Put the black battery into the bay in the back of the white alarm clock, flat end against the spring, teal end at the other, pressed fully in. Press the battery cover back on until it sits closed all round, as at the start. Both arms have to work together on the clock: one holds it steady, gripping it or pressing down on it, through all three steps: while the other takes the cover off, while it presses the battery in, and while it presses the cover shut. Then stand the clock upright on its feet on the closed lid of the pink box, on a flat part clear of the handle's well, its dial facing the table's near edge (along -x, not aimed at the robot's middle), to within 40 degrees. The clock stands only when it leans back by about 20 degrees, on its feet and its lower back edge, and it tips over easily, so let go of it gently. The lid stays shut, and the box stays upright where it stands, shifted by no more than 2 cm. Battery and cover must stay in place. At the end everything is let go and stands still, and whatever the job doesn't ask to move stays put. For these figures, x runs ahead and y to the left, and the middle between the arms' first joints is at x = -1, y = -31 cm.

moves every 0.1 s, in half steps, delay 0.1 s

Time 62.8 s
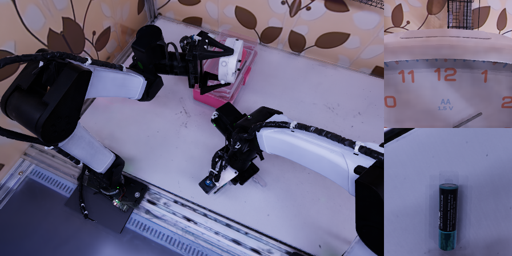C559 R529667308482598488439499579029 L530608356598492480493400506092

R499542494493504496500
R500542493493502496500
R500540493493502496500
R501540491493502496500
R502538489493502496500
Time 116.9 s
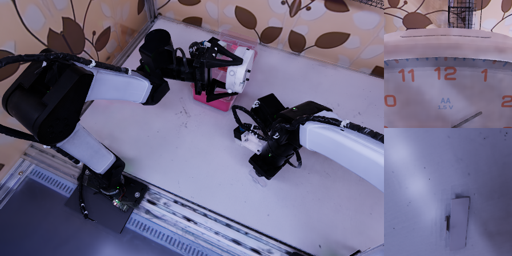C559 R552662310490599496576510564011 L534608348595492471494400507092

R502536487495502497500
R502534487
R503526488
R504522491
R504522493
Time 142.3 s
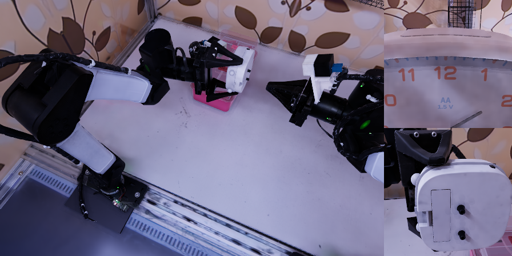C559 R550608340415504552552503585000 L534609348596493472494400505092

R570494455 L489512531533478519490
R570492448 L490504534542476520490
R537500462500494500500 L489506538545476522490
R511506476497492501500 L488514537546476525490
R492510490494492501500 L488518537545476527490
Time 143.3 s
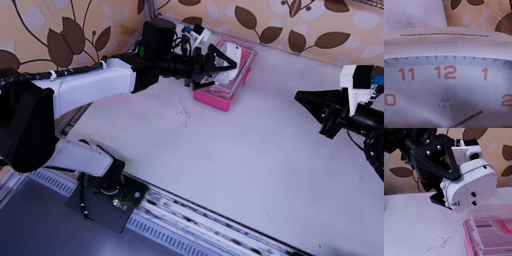C559 R563607332416504553554503584000 L529619362595529509530411465092

R498502503 L489484536554478520490
R498502503 L492482535554480520490
R498502503 L493478536554480520490
L492480538552478519490
L492480538552478519490
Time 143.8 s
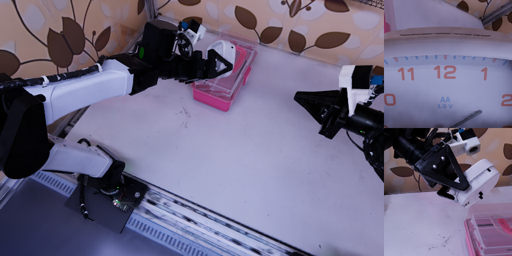C559 R562607332415504553553504585000 L526623369586540532551430450092

L492480538553478518490
R500496500 L490482537553478518490
R502496501 L489484538553476518490
R502496501 L491480539553476518490
R502496501 L492476542556476517490
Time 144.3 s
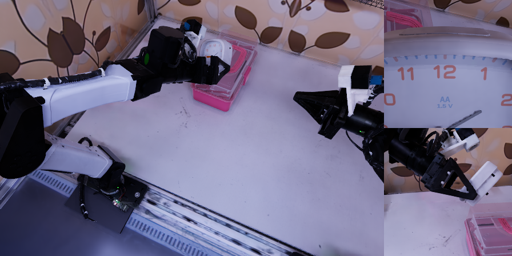C559 R562607332415504553553504585000 L523627375573543553568455442092

R500496500 L492476545557476515490
R502496501 L492484545554476516490
L492490545554474516490
L493488543554474516490
L497488534545480508490
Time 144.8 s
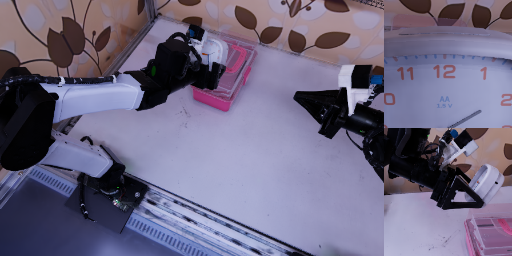C559 R562607333415504553553503585000 L520632383557537573581484444092

L500484526536486500490
L505480518528492494490
L510478511524496492490
L512478508520498491490
L512482503517498492490
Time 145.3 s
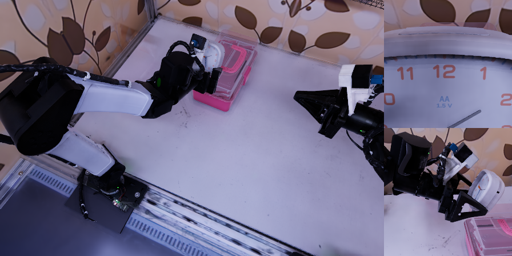C559 R562607333415504553553503585000 L518636386550531581586496448092

L513484502515500491490
L513488502513500492490
L512488500513500492490
L513482499511500490490
L514478497509502489490
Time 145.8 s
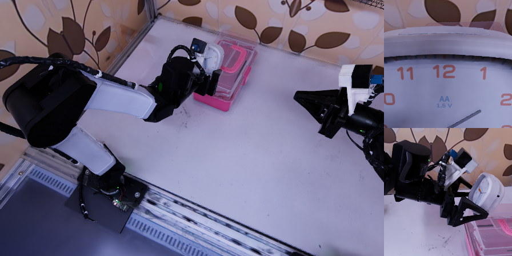C559 R562607333415504553553503585000 L518638387548528583587499450092

L514474497508502491490
L514476497508504491490
L512478496505504492490
L515478495505504492490
L512482496505504492490
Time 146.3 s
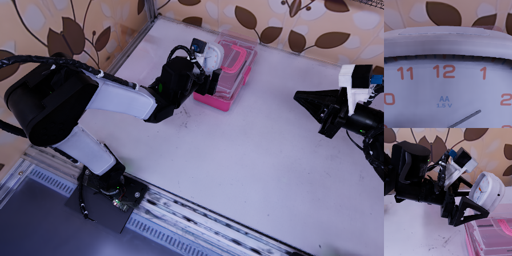C559 R562607333415504553553503585000 L518637387549526583586499450092

L509486497504502493490
L506490499
hold
hold
L500504500
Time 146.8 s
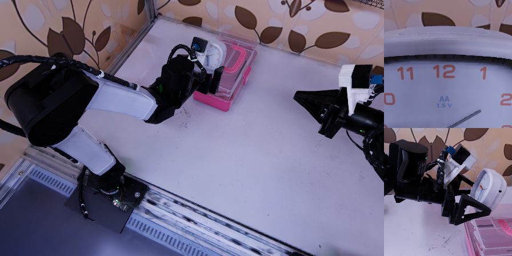C559 R562607333415504553553503585000 L520635387551522583586498449092

L500504500
L500504500
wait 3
L497504501
L497508501
L499512502
L499512502
L497512501
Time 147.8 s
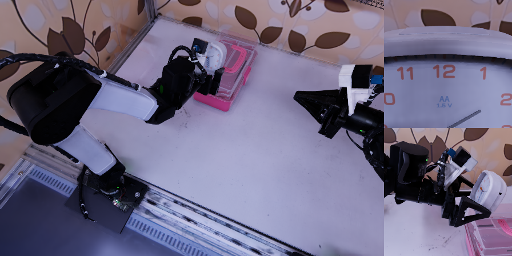C559 R562607333415504553553503585000 L520637387550523583586498449092

L497508501
L497506501
L498506503
L498508503500500500490
L496508502
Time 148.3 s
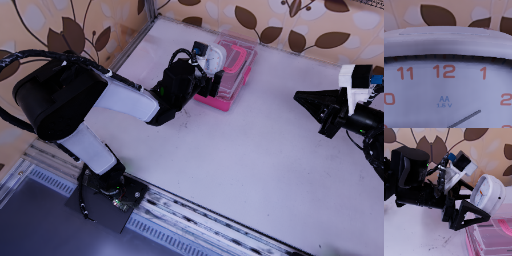C559 R562607333415504553553503585000 L520639387550524583586498449092

L496506502
L497502501
hold
hold
hold
hold
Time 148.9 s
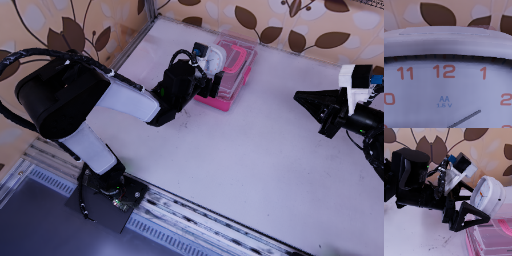C559 R562607333415504553553503585000 L520639387550524583586498449092

hold
L500502500
L500504500
L500508500
L500508500
L501506498
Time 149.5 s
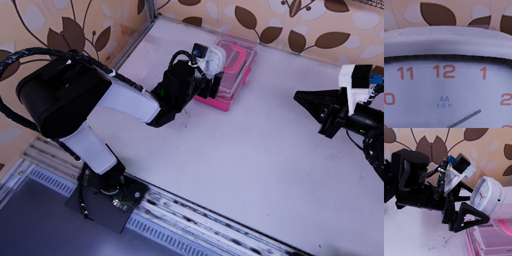C559 R562607333415504553553503585000 L520640387551523583586498449092

L501506498
L501506498
L500506500
L500506500
L501506498
L500506500
L500506500
L500506500
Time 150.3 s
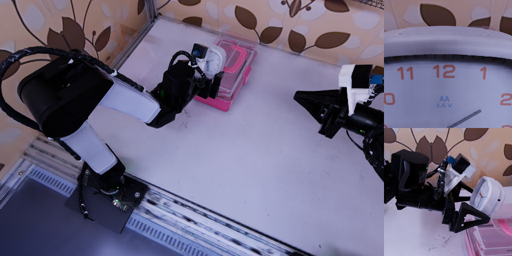C559 R562607333415504553553503585000 L520640387551522583586497449092

L500506500
L498506499
L500506500
L498506499
L498506499
L498506499
L498504499
L498506499
L498506499
L498504499
L500504500
L498504499
L498504499
L500504500
L500504500
L500504500
L498504499499500502509
L497504501
L497504501
L497504501
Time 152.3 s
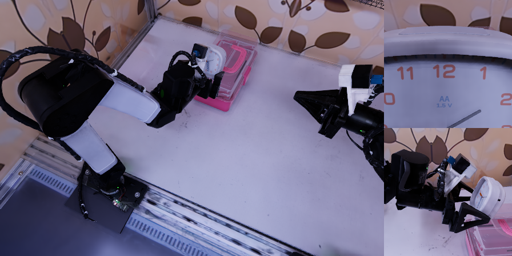C559 R562607333415504553553503585000 L520640387551522583586497449092

L497504501
L497504501
L497504501
L497504501
L498504499
L498504499
L498504499
L498504499
L498504499
hold
L498504499
hold
hold
hold
hold
L500504500
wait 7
L498504499503500499500
hold
hold
hold
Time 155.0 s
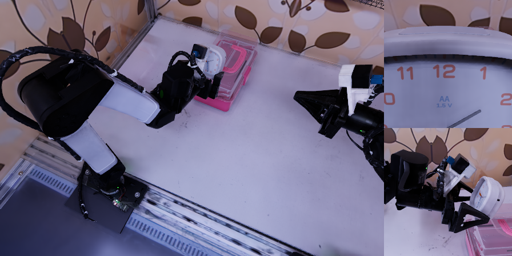C559 R562607333415504553553503585000 L520640387551522583585498448092

hold
hold
hold
hold
hold
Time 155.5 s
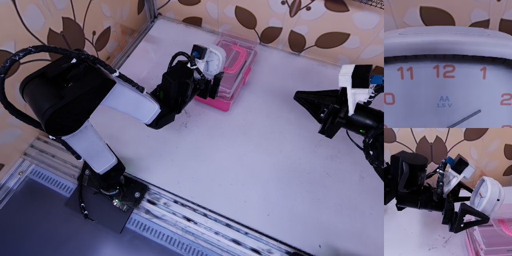C559 R562607333415504553553503585000 L520640387551521583585498448092

hold
L500502500498500499490
hold
L500502500498500499514
hold
hold
